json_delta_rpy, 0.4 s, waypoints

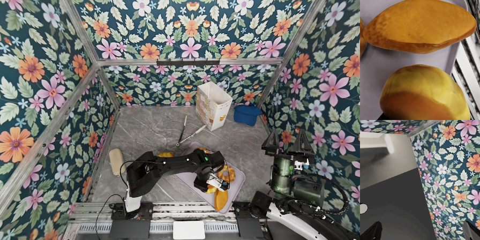R 170 -306 456, 83 -21 52, 56 27 -79, 94. L 104 -64 81, -20 -20 -96, -87 48 8, 59. Camera -115 62 881, 63 0 -77, -1 -100 -1

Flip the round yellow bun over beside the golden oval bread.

{"right": {"position": {"x": 17.5, "y": 48.0, "z": -17.7}, "rotation": {"roll": -22.9, "pitch": -5.1, "yaw": 4.1}, "grip": 1.00}, "left": {"position": {"x": 55.3, "y": 36.9, "z": 43.3}, "rotation": {"roll": -22.4, "pitch": 0.8, "yaw": 8.9}, "grip": 0.59}}
